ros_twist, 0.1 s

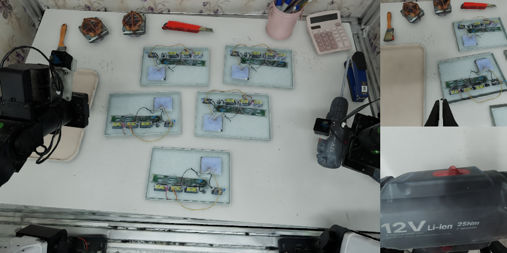R 237 -385 95, 20 -7 -98, 91 -36 22, 86. L 323 254 178, 69 -10 -71, -14 -99 0, 3. Camera 5 -5 718, 42 1 -91, 0 -100 -1

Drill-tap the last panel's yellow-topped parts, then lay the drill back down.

right_twist: {linear: {x: -0.006, y: -0.006, z: -0.011}, angular: {x: -0.02, y: -0.01, z: 0.10}}
right_gripper: {position: 0.046}
left_twist: {linear: {x: 0.000, y: 0.000, z: 0.000}, angular: {x: 0.00, y: 0.00, z: 0.00}}
left_gripper: {position: 0.003}
